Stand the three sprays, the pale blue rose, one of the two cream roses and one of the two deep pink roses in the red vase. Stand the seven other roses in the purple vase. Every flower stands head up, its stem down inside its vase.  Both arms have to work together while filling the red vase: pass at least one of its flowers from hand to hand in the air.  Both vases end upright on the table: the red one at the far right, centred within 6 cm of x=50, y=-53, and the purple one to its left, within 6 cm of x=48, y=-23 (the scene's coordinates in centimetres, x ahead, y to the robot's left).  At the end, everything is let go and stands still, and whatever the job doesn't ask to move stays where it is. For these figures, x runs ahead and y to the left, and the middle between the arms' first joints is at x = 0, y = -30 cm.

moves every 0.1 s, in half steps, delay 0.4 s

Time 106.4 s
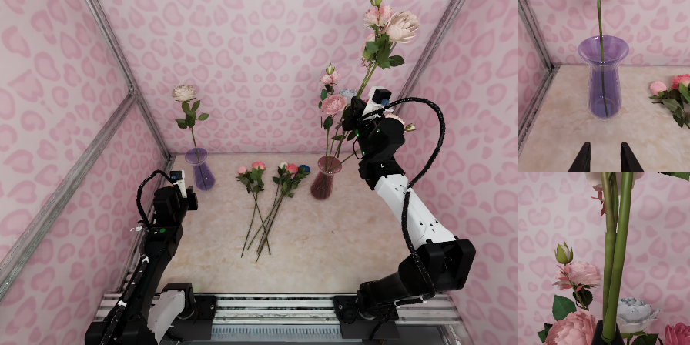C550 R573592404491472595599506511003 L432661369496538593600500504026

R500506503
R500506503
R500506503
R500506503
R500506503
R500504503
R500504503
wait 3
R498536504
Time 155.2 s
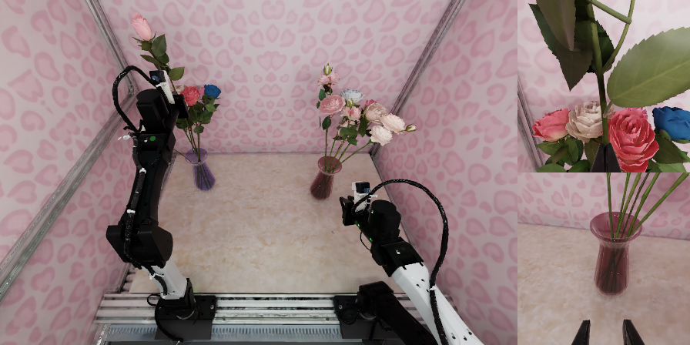C550 R574660357484537591598500517026 L429592417495499600600496504001

L497494497
L500494497
L500496497
hold
hold
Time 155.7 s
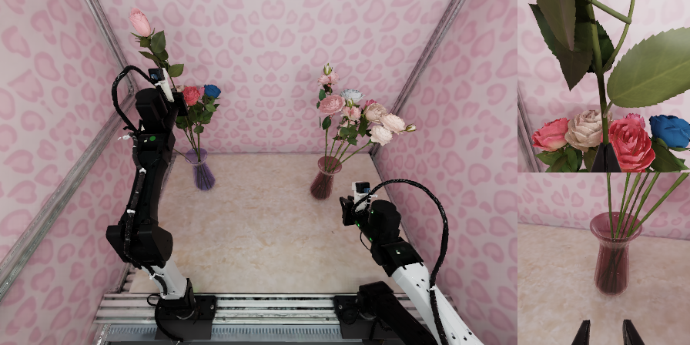C550 R574660357484537591598500517026 L429590417496496600600497504001

hold
L500534500
L500564500
L498602504493498498500
L496612508493498498500
L496604508497498497500
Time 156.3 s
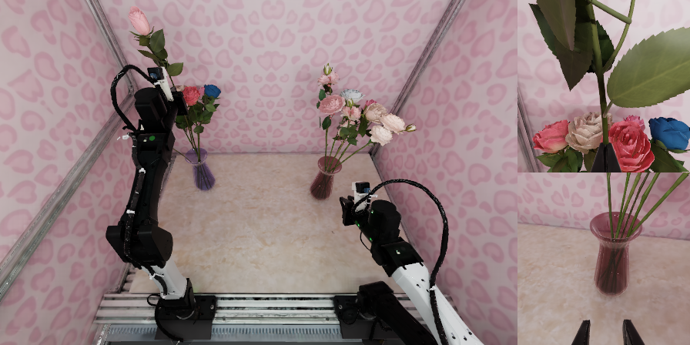C550 R574660357484537591598500517026 L429589417496495600600497504001

L495600507500498497500
L494592502502498496500
L494588499505498496500
L494588499503498495500
L494594499503498495500
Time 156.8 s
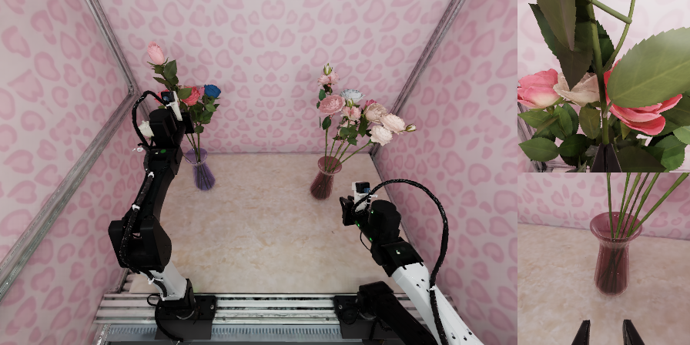C550 R574660357484537591598500517026 L429614420496506600600497504001

L496598501502498493500
L495608504499498493500
L497600505
L497588505
L497556503
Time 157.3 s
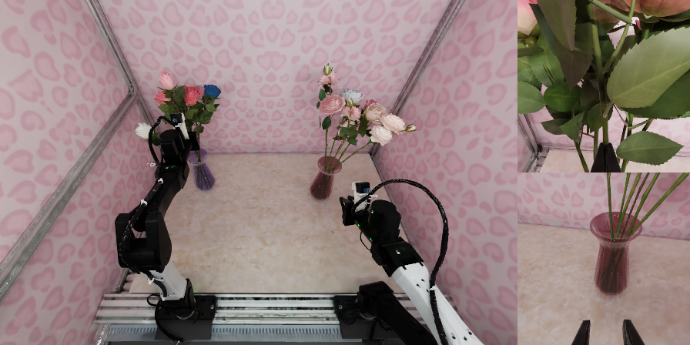C550 R574660357484537591598500517026 L429637420496510599600496505001

L497532500
L497524500502498496526
L497524500500500497526
L497528500497498497518
L497536500
